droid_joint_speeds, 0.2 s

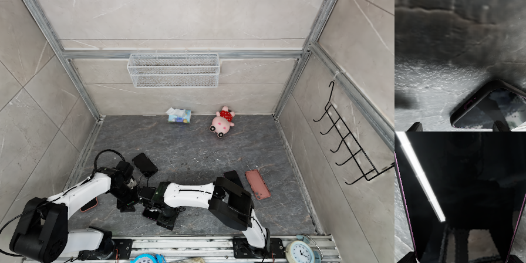R joints 72 117 83 -58 0 1, 117 47 25, -2 -3 -100, 94 -33 -1, 71. L joints -15 77 39 -54 23 -33, 159 196 38, -15 -36 -92, 35 -89 29, 60. Camera -117 -57 888, 64 -1 -77, -1 -100 0

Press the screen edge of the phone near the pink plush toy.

[0.01, 0.00, -0.01, 0.02, 0.01, 0.04, 0.25, 0.00, 0.01, 0.01, 0.00, 0.01, -1.96, 0.01]
